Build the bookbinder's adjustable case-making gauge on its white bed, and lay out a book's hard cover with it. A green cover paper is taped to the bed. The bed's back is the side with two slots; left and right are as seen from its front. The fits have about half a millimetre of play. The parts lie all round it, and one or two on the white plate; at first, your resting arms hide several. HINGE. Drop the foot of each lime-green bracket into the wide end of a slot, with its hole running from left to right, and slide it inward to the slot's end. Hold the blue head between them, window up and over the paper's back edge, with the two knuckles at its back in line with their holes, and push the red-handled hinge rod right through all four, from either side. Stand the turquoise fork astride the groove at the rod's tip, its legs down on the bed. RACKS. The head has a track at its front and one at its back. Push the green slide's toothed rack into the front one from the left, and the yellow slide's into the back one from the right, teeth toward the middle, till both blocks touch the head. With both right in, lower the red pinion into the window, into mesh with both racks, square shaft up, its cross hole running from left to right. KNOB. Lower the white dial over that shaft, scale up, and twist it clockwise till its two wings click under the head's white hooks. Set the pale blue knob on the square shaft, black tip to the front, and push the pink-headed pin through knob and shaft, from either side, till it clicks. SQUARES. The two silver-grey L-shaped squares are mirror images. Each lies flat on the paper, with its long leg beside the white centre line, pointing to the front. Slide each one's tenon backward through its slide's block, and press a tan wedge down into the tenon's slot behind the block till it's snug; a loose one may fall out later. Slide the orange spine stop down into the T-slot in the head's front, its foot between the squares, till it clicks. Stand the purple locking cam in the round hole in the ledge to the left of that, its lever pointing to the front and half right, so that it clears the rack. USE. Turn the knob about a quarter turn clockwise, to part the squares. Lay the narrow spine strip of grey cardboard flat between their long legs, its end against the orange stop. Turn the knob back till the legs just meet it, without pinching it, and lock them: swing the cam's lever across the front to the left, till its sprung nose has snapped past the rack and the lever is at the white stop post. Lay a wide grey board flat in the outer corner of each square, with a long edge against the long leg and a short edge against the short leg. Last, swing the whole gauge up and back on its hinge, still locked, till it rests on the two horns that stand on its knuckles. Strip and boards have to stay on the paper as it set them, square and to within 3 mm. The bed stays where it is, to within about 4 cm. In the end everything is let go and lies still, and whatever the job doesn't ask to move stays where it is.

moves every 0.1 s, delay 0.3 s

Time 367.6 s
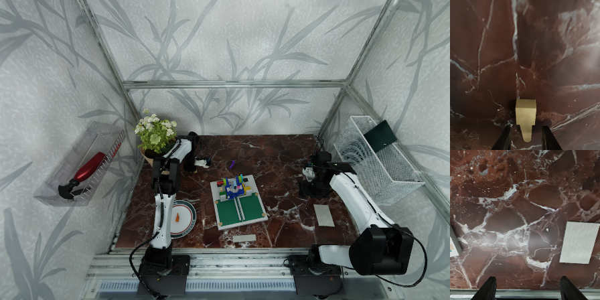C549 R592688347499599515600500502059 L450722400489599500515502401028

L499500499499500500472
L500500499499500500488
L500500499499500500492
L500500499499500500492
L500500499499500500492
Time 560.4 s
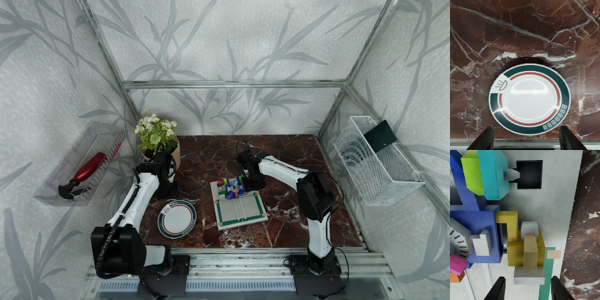C549 R534710363499600501598501521042 L441688345499599513600501502061

hold
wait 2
R500499500500500501495
R500499500500500501495
R500499500500500500494
R500499500500500500494
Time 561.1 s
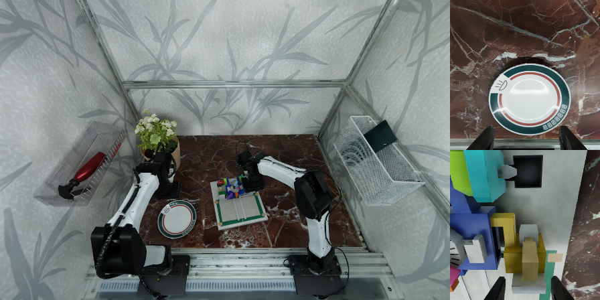C549 R534711363500600501598500521041 L441688345499599513600501502061

R500499500500500500494
R500499500500500500494
R500499500500500500494
R500499500500500500494
R500500500500500500494
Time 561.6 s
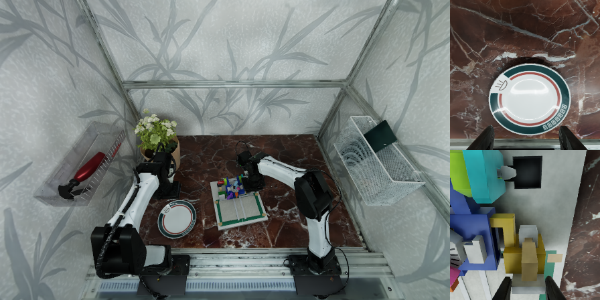C549 R534711363499600501598500521031 L441688345499599513600501502061

R500499500500500500495
R500499500500500500495
R500499500500500500507
hold
hold
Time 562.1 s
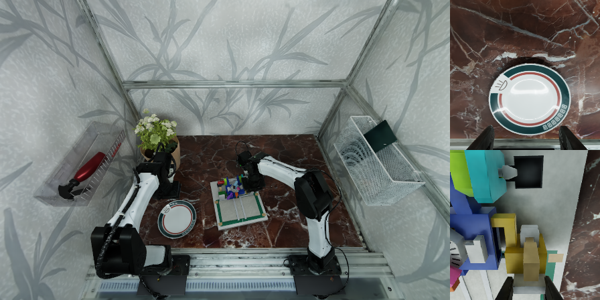C549 R534711363499600501598501521028 L441688345499599513600501502061

hold
L513502501503508502500
L525504501506516505500
L543507499508528507500
L551505499511536509500
L552504500513540509460
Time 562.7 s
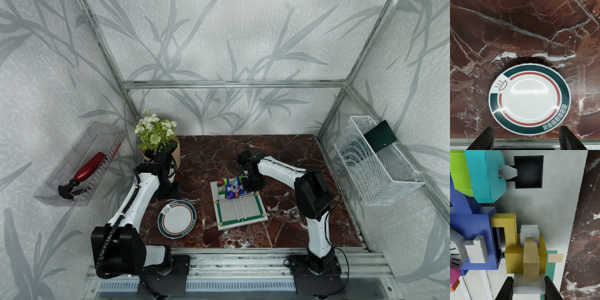C549 R534711363499600501598501521028 L442689345499599513600501499061

L550504500514542509460
L547504501514542508460
L546503501514543508478
L545502502514543508490
L546502502513543508500
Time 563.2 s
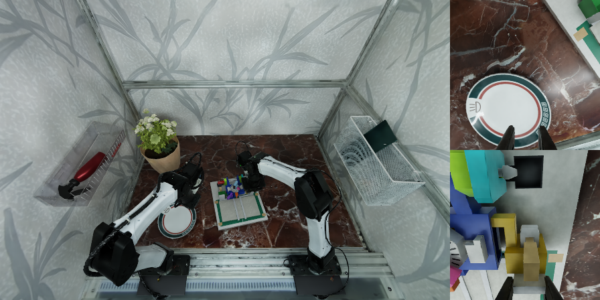C549 R534711363499600501598501521028 L465695340498598522583514446010

L546504502513544508500
L546506501512544509500
L546507500512544509500
L546505500512545508500
L547505500512545508500
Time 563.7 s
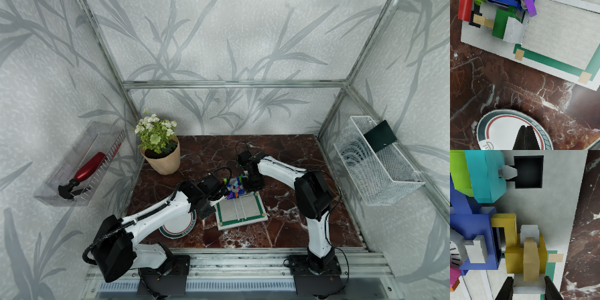C549 R534711363499600501598501521028 L481697337504595531544526414000

L548504499512545507500
L550505498512546507500
L552503498512546506500
L554500498513546505500
L557498498513547505500
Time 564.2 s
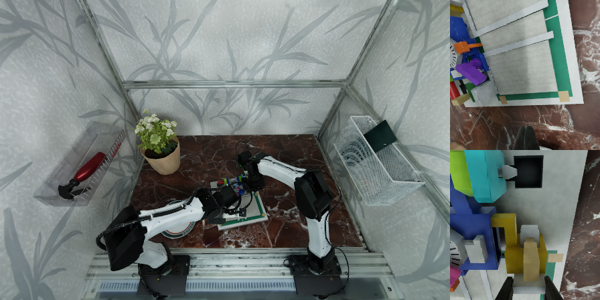C549 R534711363499600500598501521028 L497701334511593535488536408000

L561498497512547504500
L562500496512547504500
L566502495512547503500
L570504493511547503500
L565512499509541501500
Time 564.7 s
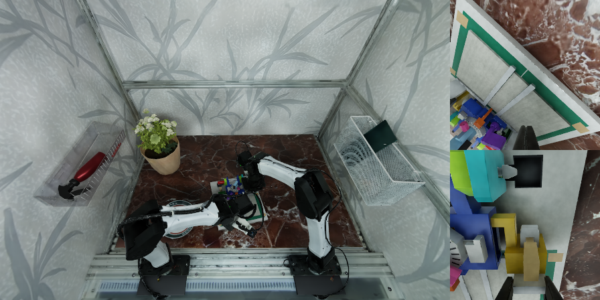C549 R534711363499600500598501521028 L514706330520592534436539433000

L557520506507534500500
L533522508503520499500
L517518509501509499500
L510505507500503497500
L509499505500501496500
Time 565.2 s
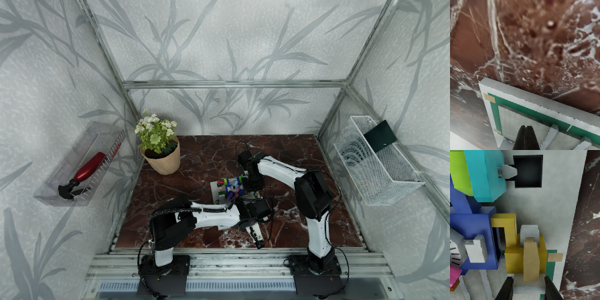C549 R534711363499600500598501521028 L535716329528591530409535477000

L509499502500502496500
L508499501500502497500
L508499501499502497500
L507500500499501497500
L506500501
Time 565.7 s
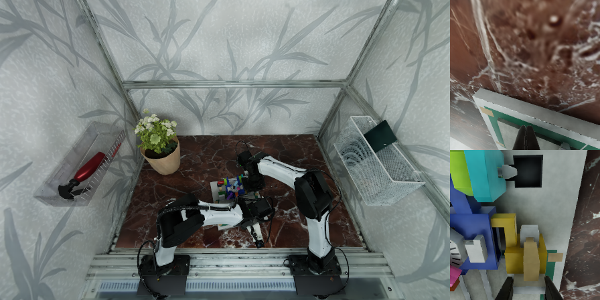C549 R534711363499600500598501521028 L535717331529591530409536479000

L505499501
L503499501
L502499500
hold
hold
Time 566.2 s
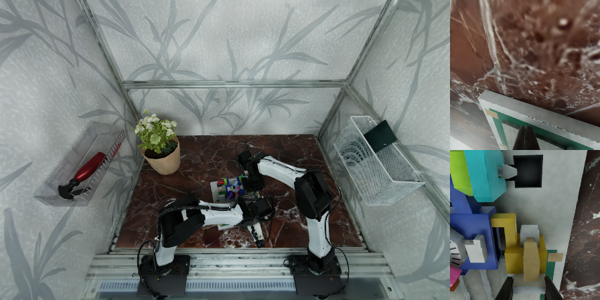C549 R534711363499600500598501521028 L537717331531591529410537480000

hold
L501500502
L502501503
L501503504
L499504505
L498503505
L498502505
L497502505
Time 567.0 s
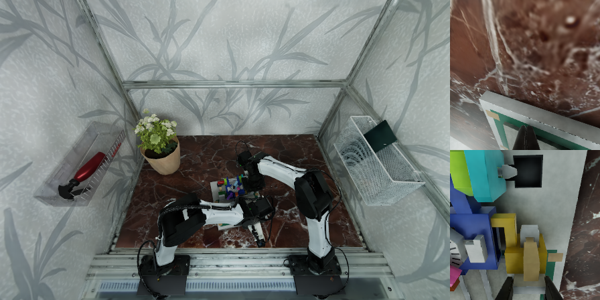C549 R534711363499600500598501521028 L537718332531590529410538479000

L497502504
L497502504
L498502503
L498501501
L499501500
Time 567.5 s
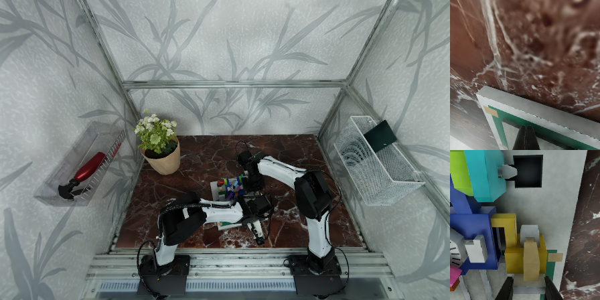C549 R534711363499600500598501520028 L537718334532590529410538479000

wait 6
L499501500
L499501501
L499501502
L499501502
L499501502
hold
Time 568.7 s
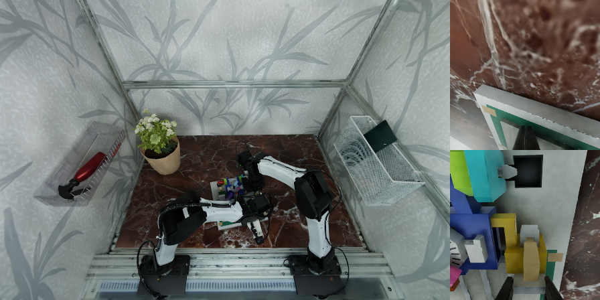C549 R534711363499600500598501520028 L537718335532590529410538480000

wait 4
L498498497
L497495494499499502500
L496490491499496502500
L495485488498493502500
L481475490496481498500
L470464492495470494500
L455460497495460491500
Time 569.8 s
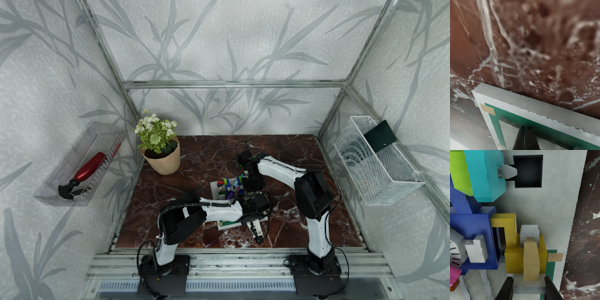C549 R534711363499600500598501520028 L536718335530591528410537478000

L445465500494455490500
L439477504493452491540
L437485506492451492540
L440487505492451492540
L443486503492452492521
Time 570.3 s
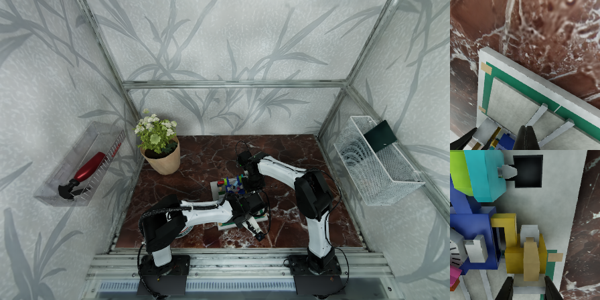C549 R534711363499600500598501520028 L523707333526591533431541441013

L446486502492452491514
L447487501492452492505
L447488500492452492500
L448489499492453492500
L448489498492453493500
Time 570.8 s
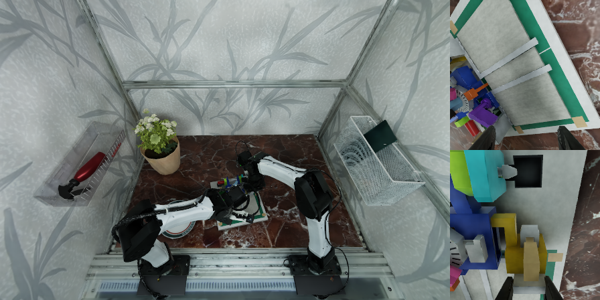C549 R534711363499600500598501520028 L505704336516592535474538411058

L449489497491454493500
L450489496491454492500
L451489495491455492500
L453488495491455491500
L454488494491456491500
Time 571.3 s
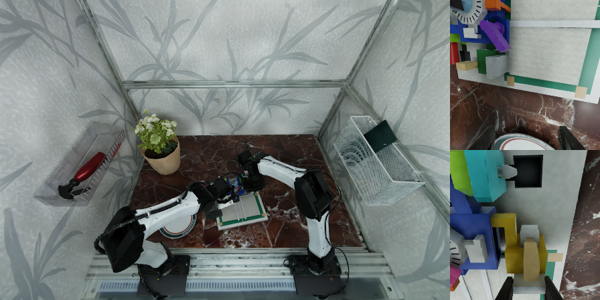C549 R534711363499600500598501520028 L487700340505594533531530410059

L454486495491456491500
L455483496492457491500
L454481498493458491500
L453481499493459491500
L452481499494462492500
